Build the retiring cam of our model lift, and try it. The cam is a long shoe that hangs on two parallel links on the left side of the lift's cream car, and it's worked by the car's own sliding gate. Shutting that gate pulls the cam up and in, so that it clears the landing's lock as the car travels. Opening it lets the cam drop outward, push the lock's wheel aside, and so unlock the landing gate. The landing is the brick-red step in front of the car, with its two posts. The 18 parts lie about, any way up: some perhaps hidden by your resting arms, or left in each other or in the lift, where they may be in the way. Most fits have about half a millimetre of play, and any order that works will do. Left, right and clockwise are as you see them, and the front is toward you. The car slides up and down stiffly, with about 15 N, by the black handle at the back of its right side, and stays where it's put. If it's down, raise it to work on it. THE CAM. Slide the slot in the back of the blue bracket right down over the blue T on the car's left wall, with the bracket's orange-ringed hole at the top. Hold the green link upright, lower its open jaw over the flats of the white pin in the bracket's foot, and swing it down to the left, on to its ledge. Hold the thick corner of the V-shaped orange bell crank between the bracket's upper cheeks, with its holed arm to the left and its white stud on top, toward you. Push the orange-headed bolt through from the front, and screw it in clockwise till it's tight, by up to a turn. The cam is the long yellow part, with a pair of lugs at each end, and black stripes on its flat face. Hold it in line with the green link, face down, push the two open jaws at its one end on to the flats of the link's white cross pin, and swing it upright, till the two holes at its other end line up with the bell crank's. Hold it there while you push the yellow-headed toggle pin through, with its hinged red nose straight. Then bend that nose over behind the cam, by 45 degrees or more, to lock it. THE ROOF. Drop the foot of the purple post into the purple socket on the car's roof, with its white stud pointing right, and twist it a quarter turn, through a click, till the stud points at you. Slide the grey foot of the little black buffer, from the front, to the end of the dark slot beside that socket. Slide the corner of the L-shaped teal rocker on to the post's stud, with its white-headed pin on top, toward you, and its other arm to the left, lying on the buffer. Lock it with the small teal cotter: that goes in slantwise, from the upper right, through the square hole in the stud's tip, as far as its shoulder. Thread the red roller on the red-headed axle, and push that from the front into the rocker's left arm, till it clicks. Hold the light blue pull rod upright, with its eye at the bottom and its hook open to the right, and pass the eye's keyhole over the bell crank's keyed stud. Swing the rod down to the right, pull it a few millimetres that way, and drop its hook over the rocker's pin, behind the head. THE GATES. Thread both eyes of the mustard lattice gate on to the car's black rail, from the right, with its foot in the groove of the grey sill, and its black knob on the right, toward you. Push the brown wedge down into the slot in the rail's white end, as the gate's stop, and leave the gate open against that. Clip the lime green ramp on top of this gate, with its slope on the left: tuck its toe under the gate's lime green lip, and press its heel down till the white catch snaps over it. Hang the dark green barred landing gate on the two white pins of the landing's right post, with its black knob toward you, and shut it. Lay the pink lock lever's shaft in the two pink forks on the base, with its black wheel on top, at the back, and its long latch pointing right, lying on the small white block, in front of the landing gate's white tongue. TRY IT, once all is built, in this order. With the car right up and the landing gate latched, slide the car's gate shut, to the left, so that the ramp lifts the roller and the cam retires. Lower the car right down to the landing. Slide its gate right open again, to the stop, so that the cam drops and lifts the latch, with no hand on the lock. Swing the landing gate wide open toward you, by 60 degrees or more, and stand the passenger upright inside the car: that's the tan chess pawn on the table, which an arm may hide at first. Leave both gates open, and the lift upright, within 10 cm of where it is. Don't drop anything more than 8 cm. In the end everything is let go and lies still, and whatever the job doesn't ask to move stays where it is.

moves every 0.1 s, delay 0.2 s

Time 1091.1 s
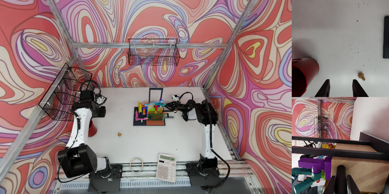C551 R541697391401497515499600508017 L427675358505592540600495500032

R501558498488505498490
R501558498486505498490
R501558498484505498490
R501558498484506498490
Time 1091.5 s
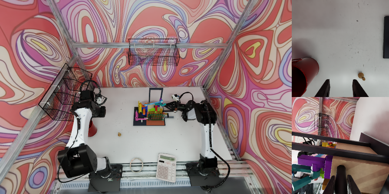C551 R541697391401496513498599515017 L427675358505592540600495500032

R501550498484506499490
R501542498483506499490
R501530498483506499490
R501517498483506499490
R501510498483505499490
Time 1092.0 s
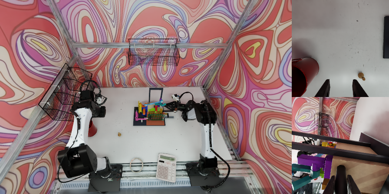C551 R541697391401497513499599515017 L427675358505592540600495500032

R501502498484504499490
R501502498486503499490
R501503498486502499490
R500503498488502500490
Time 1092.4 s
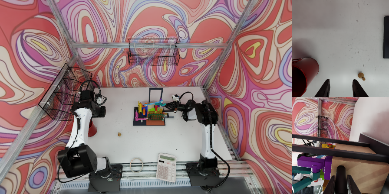C551 R541697392401498516500599511017 L427675358505592540600495500032

R501503498489502500490
R501503498489502500490
R501503498489502500490
R500503498490501500490
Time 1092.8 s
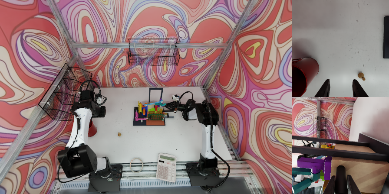C551 R541697392401499517501600509017 L427675358505592540600495500032

R500503498492501500490
R501503498494500500490
R500503498496500501490
R500503498
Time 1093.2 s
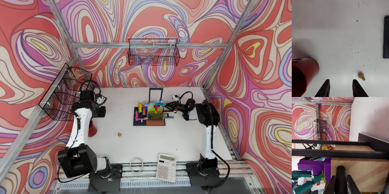C551 R541698392402500519501600502016 L427675358505592540600495500032

R500503498
R500503498
R500503498
R500503498500499500535
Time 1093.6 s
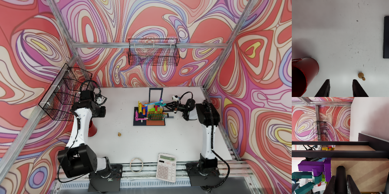C551 R541698392402500519500600500016 L427675358505592540600495500032

R500502498500499500535
R500502499502499500526
R500498501506499499500
R500495502508499499500
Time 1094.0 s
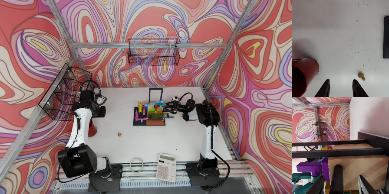C551 R541699391402501519500600493050 L427675358505592540600495500032

R501493502508500499500
R501493503508500499500
R501494503506500500500
R501494503505500500500
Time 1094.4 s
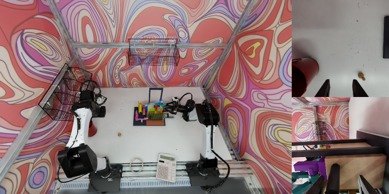C551 R541700390402501519500600496050 L427675358505592540600495500032

R500495502503500500500
R500498501
hold
hold
